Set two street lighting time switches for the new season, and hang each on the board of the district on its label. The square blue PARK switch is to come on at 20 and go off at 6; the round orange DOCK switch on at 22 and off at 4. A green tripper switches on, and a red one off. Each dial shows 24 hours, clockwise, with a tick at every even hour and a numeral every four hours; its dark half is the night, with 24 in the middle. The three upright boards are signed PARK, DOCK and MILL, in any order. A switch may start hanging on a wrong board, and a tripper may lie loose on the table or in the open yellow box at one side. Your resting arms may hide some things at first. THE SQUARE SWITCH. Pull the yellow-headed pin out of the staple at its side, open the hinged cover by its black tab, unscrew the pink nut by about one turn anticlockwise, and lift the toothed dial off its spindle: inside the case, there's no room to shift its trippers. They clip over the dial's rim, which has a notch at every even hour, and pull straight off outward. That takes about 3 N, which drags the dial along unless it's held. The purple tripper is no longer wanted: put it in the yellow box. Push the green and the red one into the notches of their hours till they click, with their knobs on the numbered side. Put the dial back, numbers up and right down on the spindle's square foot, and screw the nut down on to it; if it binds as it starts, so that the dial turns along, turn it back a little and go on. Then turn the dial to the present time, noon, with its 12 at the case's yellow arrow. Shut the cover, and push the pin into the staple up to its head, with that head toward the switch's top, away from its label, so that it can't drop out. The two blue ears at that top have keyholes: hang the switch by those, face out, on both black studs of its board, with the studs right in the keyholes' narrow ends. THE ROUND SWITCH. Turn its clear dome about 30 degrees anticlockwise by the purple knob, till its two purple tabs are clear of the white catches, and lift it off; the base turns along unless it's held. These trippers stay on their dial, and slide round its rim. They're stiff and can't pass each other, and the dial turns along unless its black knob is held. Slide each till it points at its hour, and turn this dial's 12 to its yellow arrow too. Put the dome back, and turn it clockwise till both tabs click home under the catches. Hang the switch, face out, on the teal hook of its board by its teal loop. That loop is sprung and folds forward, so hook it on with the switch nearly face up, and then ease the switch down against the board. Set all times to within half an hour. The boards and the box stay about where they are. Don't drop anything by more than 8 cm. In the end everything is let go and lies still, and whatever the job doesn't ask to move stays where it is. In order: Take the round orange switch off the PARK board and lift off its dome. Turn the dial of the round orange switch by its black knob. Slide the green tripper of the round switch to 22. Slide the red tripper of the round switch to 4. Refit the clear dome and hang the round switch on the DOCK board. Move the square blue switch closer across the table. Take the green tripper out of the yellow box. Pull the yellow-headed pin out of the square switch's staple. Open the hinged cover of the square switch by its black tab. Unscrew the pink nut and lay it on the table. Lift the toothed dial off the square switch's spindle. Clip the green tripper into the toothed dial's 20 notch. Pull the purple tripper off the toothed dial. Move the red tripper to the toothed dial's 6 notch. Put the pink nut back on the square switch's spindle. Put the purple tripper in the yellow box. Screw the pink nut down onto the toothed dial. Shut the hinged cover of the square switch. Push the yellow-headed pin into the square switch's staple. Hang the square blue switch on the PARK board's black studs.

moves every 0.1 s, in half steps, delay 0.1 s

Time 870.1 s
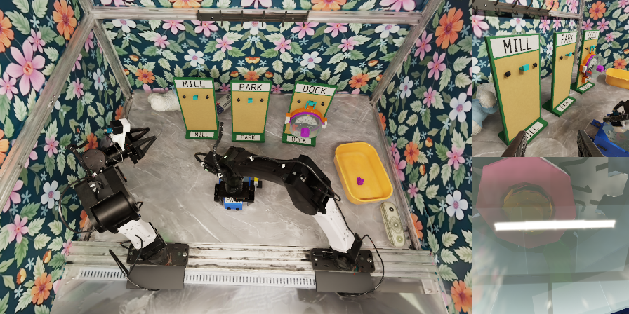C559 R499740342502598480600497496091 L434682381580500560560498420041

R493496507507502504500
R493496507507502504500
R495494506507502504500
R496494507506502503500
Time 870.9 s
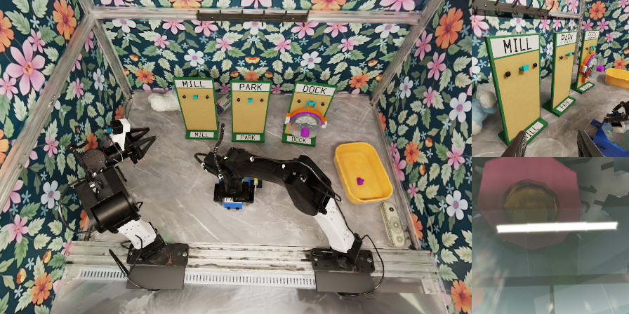C559 R499741343501598482600498495091 L434682381580500560560498420041

R499492501
R499494499
R500498497
R500500494
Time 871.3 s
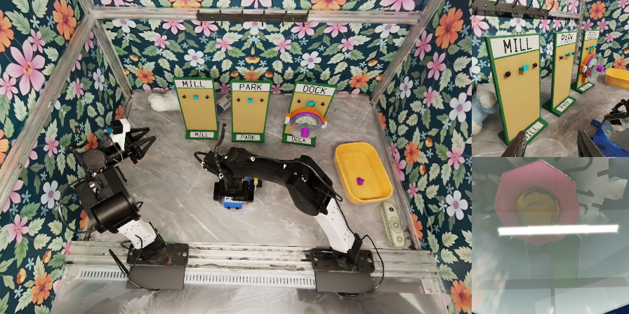C559 R498740344501599484600499494091 L434682381580500560560498420041

R500500494
R500500494
R500500494
R500500494
R501500496
R501500496
R501500496
hold
R500500497497500500460 L530504509
R500500497499500499460 L557506518
R501500499499500499460 L577506523
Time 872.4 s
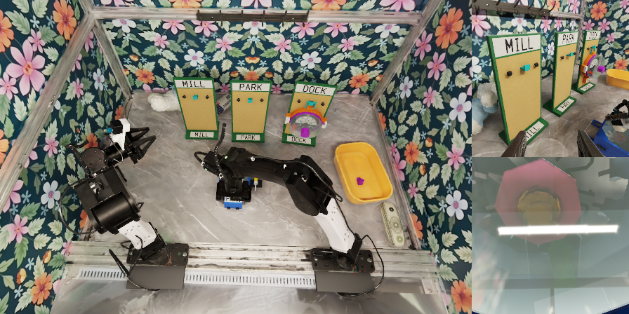C559 R498740344500599484600499495069 L435682382580500560560498420041

R501500499499502499460 L586518525
R501500499499502499460 L579534530493496499500
R501500499499500499460 L575534528492494500500
R505480513507500498490 L577528525496494502500
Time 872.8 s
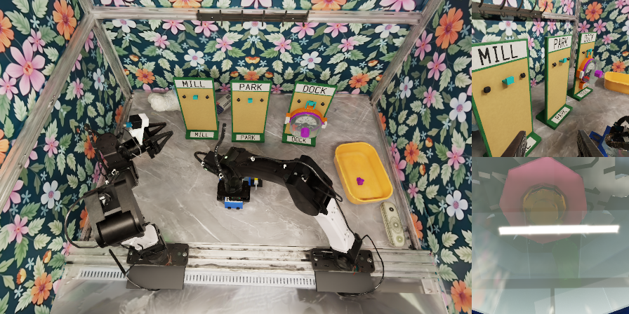C559 R498740343500599484600499495066 L448682386581499558558499419041

R509458525517502497490 L580520525499494501500
R510442534523502499490 L577518523500494503500
R508426548533502500490 L579518524500494503500
R502414562540500504490 L579522527500494503500
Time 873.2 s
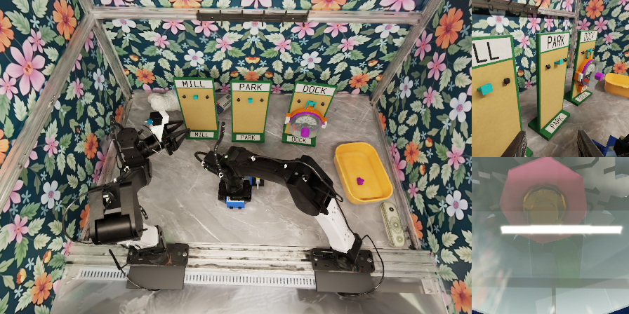C559 R500738344503599485600496495066 L462684390581500558558498419041

R500412568543500504490 L576520527
R504428569547502502490 L576512530503494503500
R508446570548502501490 L576500532506494503500
R510458569550502500490 L578494531509496503500
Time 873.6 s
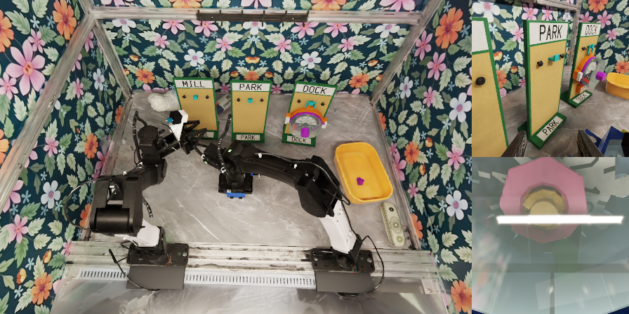C559 R501729350503600499600497496066 L475688394581503559559495419041

R509470576557502501490 L549492521509496503500
R507480583564502502490 L523492510507496501500
R505482592570500504490 L507488501510498501500
R500478600574500506490 L507488498510500501500
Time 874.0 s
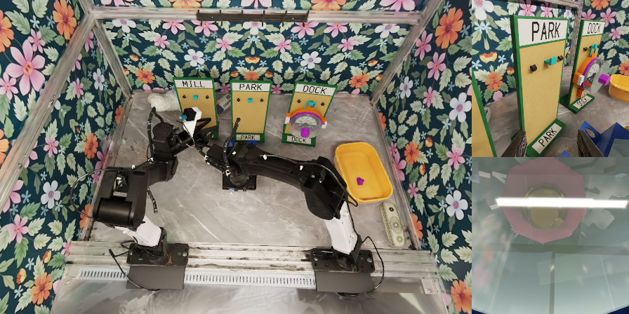C559 R505728355506598517600494496066 L482689397580503560561495421041

R494472606577500508490 L507488495510502501500
R491466609580500508490 L508488494508504500500
R490462611581502510490 L505490494507504501500
R490456611583502511490 L505494494
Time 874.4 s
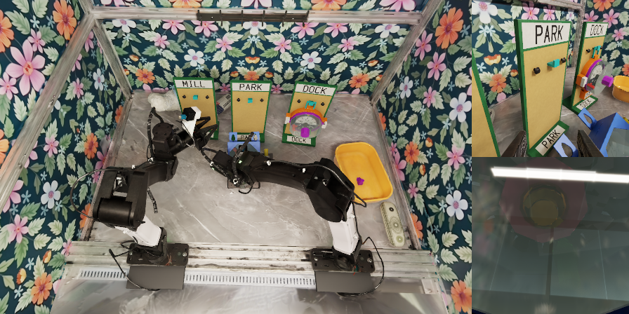C559 R509732363508592539600492497066 L482689398579502562562497421041

R489452612584502512490 L504496496
R492446612584504512490 L503496497
R492438615585506514490 L503498497
R492432615587506515490 L503498497
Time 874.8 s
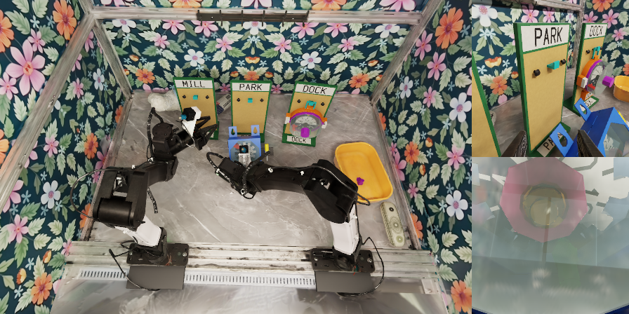C559 R510735372507579561600491501066 L482688398579502562562499421041

R495430615588508516490 L503498497
R499428613588510516490 L503498497
R500430612588512516490
R503438606586512517490
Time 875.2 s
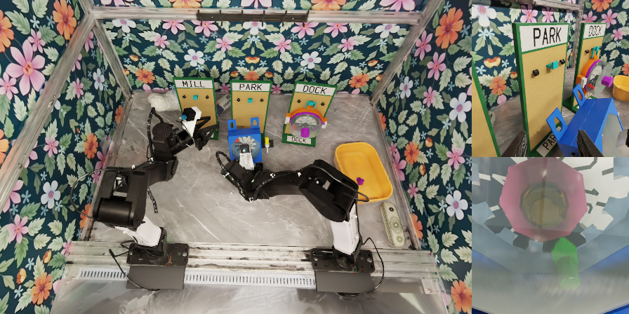C559 R511735383503558581600491503066 L482688397579502561561499421041

R507442604580512517490
R511436600573512518490
R509428585563512520490
R508424573552514523490
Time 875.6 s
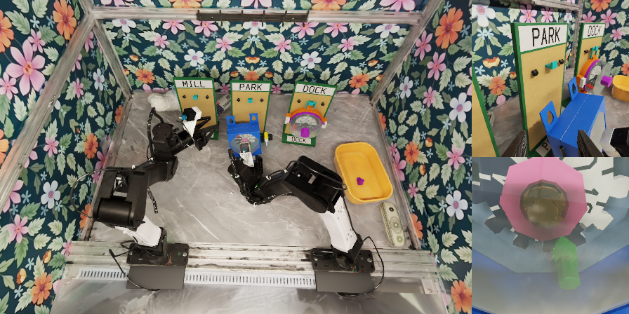C559 R512737394502537593599488503066 L483688397579502561561499421041

R505424562541512524490
R504430558533512523490
R499438545528510523490
R500446541525510523490
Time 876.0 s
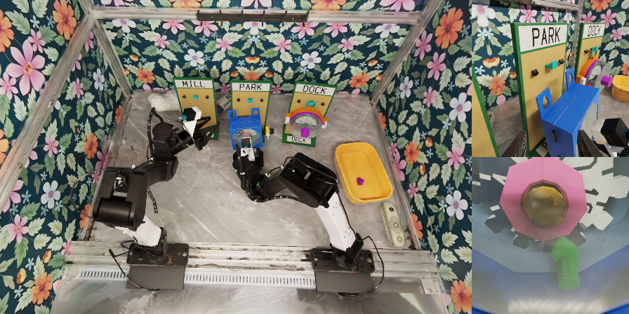C559 R513734401502527596599488501066 L483688397579502561561499421041

R501454537522508520490
R502456540521508522490
R502458540521506522490
R499456540521506522490
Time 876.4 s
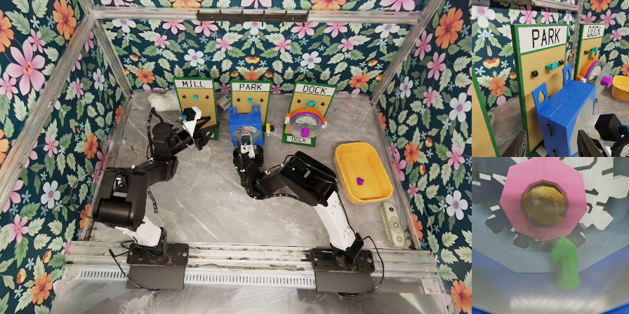C559 R513733404504526597599488499066 L483688397579501561561499421041

R497458535519506520490
R494458530519504520490
R494460524519504520490
R497462521518504519490
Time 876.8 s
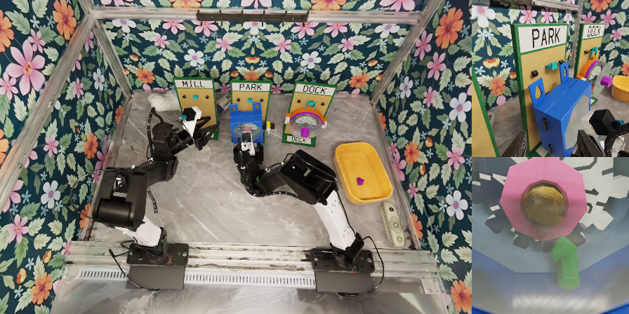C559 R513732406504525597599489499066 L483688397579501561561499421041

R497462521518504519490
R497462521519504520490
R499462521519506520490
R499462518518506519490
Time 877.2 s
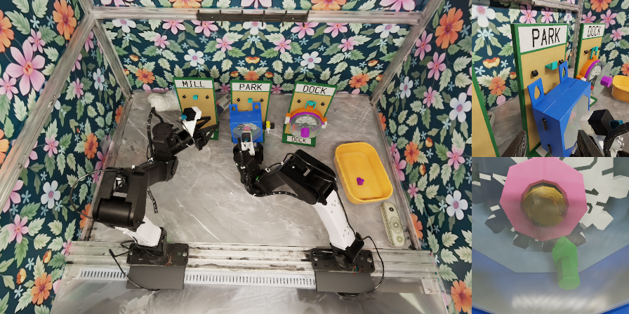C559 R513733407504525597599490499066 L483688397579502561561499421041

R498462514516504518490
R496464510515504516490
R497470506513502512490
R500478503509502508490
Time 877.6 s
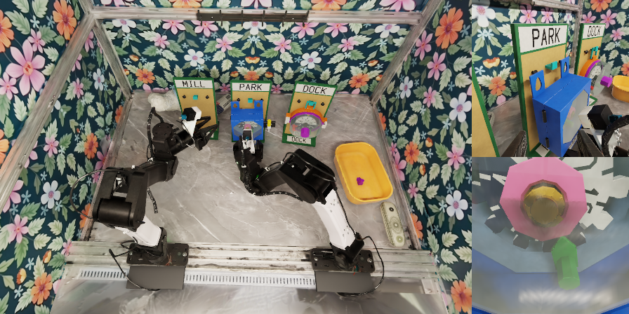C559 R513730409504521598600495497066 L483688397579502561561499421041

R501488501506502505490
R503496500
hold
R501504499
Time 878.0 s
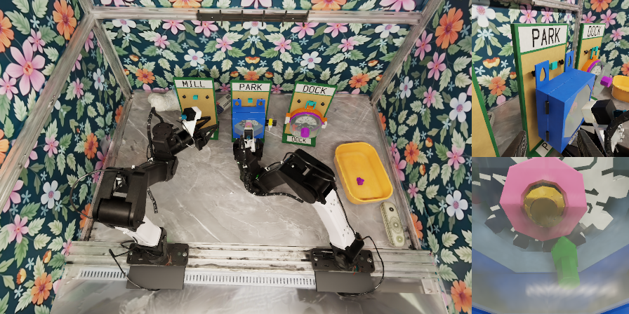C559 R513727409504517598600499496066 L483688397579502561561499421041

R501506499
R501506499
R501506499
R500506497
R501506499
R500506497
R501506499
R501506499
R501506499
R501506499
R500506497
R501504499
R501504499
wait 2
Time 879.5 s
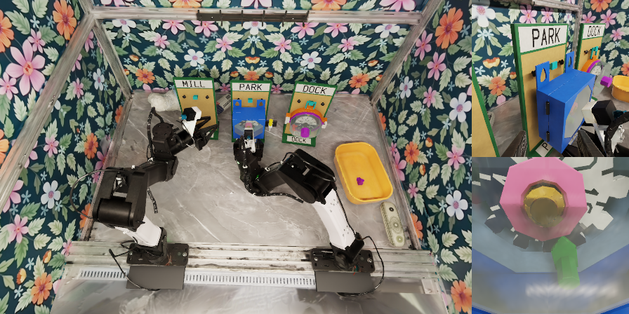C559 R513728409504517598600498496066 L483688397579502561561499421041

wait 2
R500500506
R500500511500500503490
R501502517
R497500521499498504490
R492496517500498506490
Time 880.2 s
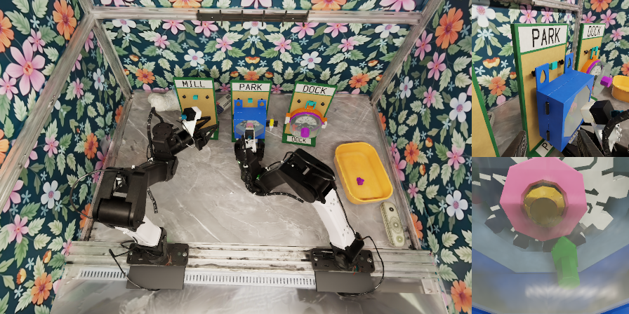C559 R514729410505518598600497495066 L483688397579502561561499421041

R488488513502496507490
R485484510503498508490
R485484508503498508490
R486482509505498507490
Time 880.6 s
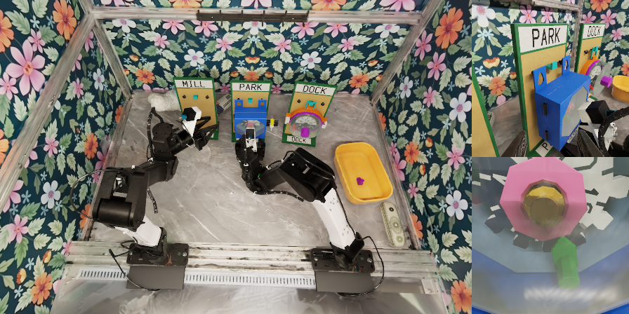C559 R515730411505520598600497495066 L483688397579502561561499421041

R488482508505498507490
R489484506503498506490
R492490503
R496494502
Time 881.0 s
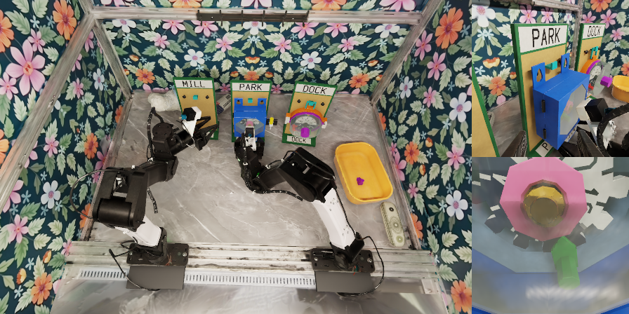C559 R514729412504519598600499496066 L483688397579502561561499421041

R497496500
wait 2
R502498504
R502498507
R499498510
R502500513
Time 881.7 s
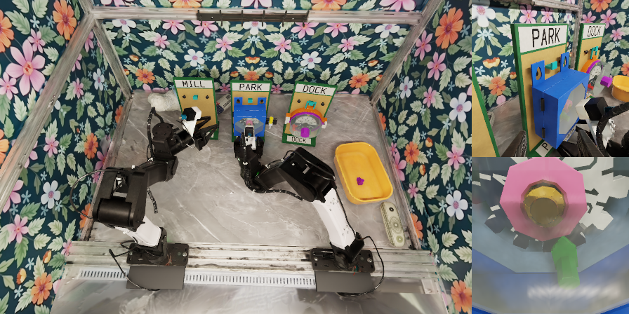C559 R513728412503518598600500496066 L483688397579502561561499421041

R503502514
R505508513
R505508513
R505504515
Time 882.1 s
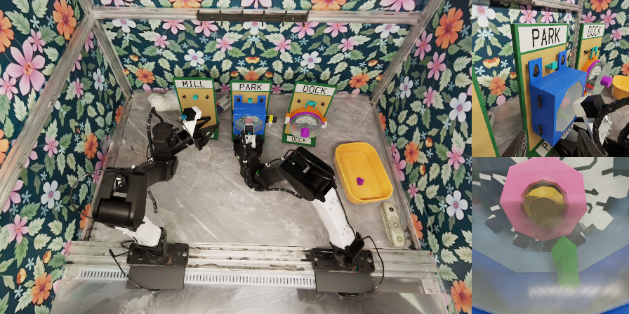C559 R513728414503518598600501496066 L483688397579502561561499421041

R502504510
R502504507
R503506503
R501508501
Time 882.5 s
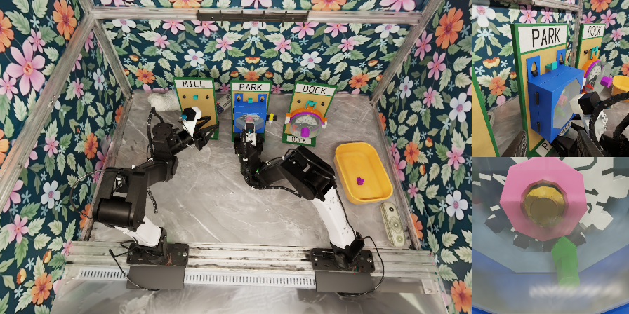C559 R513727416503518598600501496066 L483688397579502561561499421041

R501508501
R501508501
R503508500
R503506500
R503504500
R503504500
R503504500
R503504500
R503504500
R501504501
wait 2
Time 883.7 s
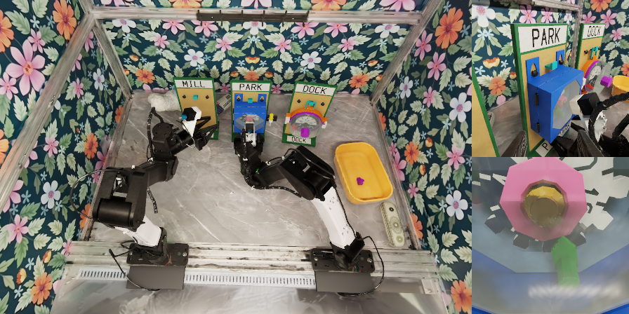C559 R513728416504518598600500496066 L483688397579502561561499421041

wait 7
R500508500
R500514500
R500518500
R500516500
R497504500
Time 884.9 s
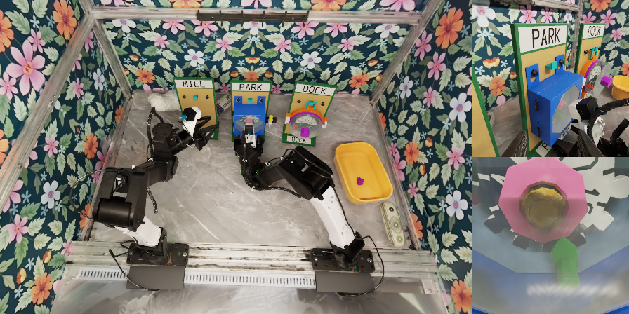C559 R513731416504519598600499496066 L483688397579502561561499421041

R497504500
R499510499
R499510499
R498508496
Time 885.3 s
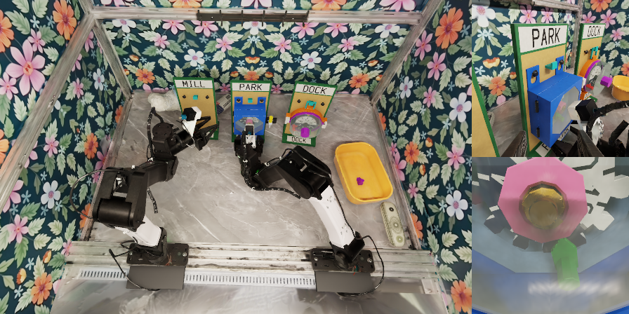C559 R513732416504518598600500496066 L483688397579502561561499421041

R500508494
R500508494
R500508494
R500508494
R500508494
R500508494
R501508496
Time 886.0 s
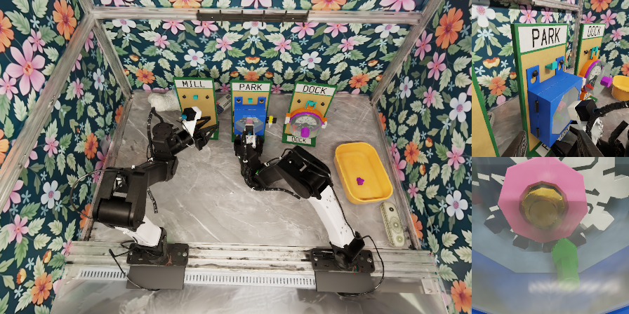C559 R513732416503518598600500496066 L483688397579502561561499421041

R503508497
R503508497
R503508497
R503508497
R504508498
R504506498
R504508498
R503506497
R503506497
R503506497
R504506498
R504506498
R503506497
R503506497
R503506497
R504506498500502500527
R504506498500502500527
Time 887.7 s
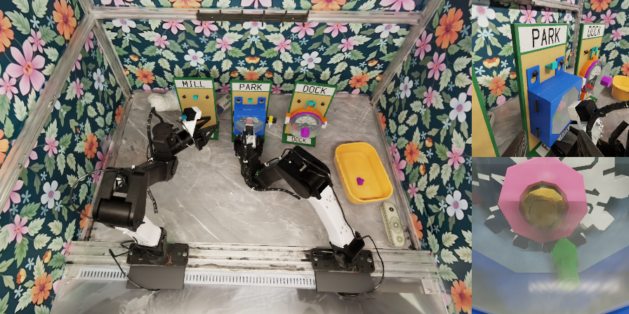C559 R513732416503517598600500496067 L483688397579502561561499421041

R504506498500502500524
R496490504
R492478506
R492478506
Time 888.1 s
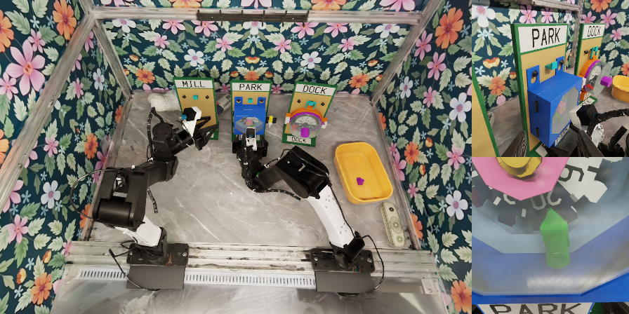C559 R515735415505520598600500495091 L483688397579502561561499421041

R492478506
R493478507
R493478507
R493476475
R494476442
R496474422
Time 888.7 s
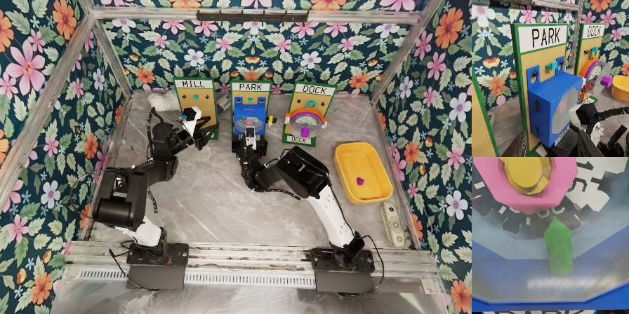C559 R515734415505519598600499495091 L483688397579502561561499421041

R493470420
R495468435503500506500
R504476460503504506500
R507480466503504506500
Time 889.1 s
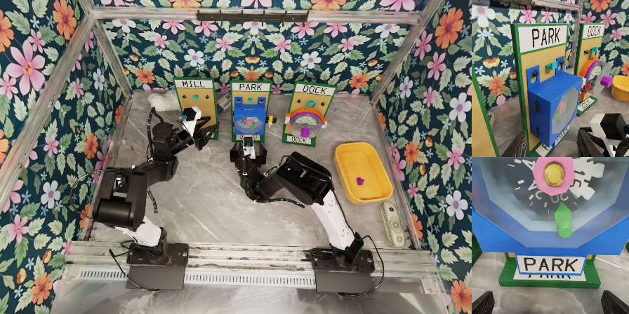C559 R512732404503519598600498497091 L483688397579502561561499421041

R506484467502504504500
R506486464
R502484466
R503486470
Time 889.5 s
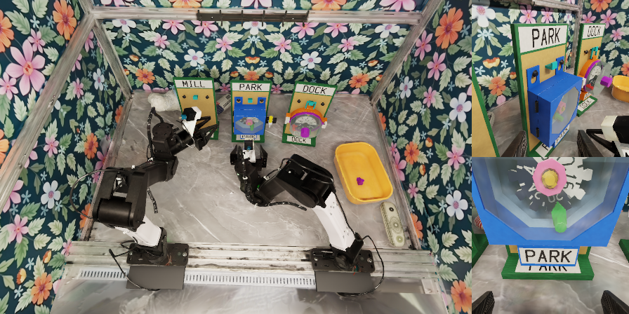C559 R513731400504518598600498496091 L483688397579502561561499421041

R505488472
R503490473
R503488473
R503488479
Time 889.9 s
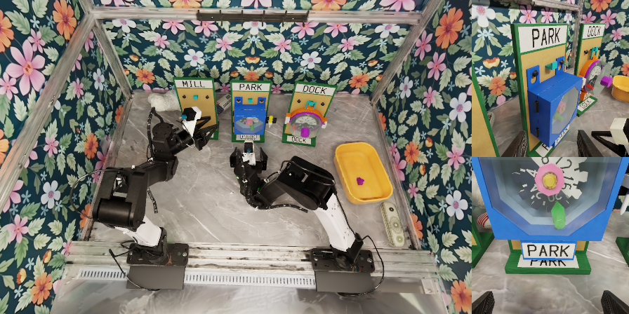C559 R513730397504518598600498496091 L483688397579502561561499421041

R505490483
R505492488
R505494488
R504494490
